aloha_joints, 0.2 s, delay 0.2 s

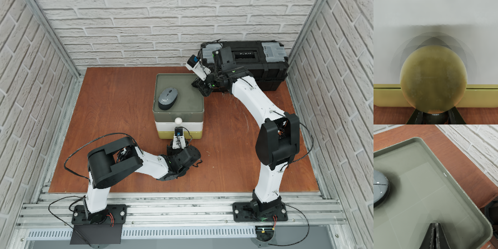R joints 20 108 98 -37 -26 -29, 456 -70 222, 43 62 -65, 84 -55 3, 0. L joints -64 116 49 23 -56 -38, 302 -1 40, 92 0 -39, -1 -100 -1, 29. Camera -141 -39 908, 51 1 -86, -1 -100 -2
[-1.115, 2.018, 0.855, 0.394, -0.973, -0.666, 0.31, 0.344, 1.881, 1.718, -0.651, -0.453, -0.498, 0.00]

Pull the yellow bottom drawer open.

[-1.194, 1.956, 0.860, 0.139, -0.968, -0.853, 0.26, 0.351, 1.899, 1.716, -0.678, -0.484, -0.496, 0.00]
